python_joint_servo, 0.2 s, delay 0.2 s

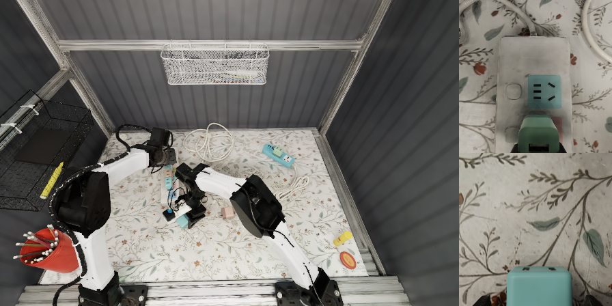R joints 48 138 110 -57 -32 -83, 249 108 21, -37 40 -84, 74 67 -1, 68. L joints -15 118 86 -25 -12 -22, 506 211 77, 56 7 -82, 17 -98 3, 25. Camera -52 -61 793, 63 -1 -77, -2 -100 0
right.servo_j([0.835, 2.409, 1.916, -1.002, -0.555, -1.440])
right.gripper.move(0.068)
left.servo_j([-0.253, 2.061, 1.505, -0.436, -0.211, -0.378])
left.gripper.move(0.025)

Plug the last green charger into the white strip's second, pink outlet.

left.servo_j([-0.253, 2.108, 1.569, -0.538, -0.205, -0.380])
left.gripper.move(0.010)
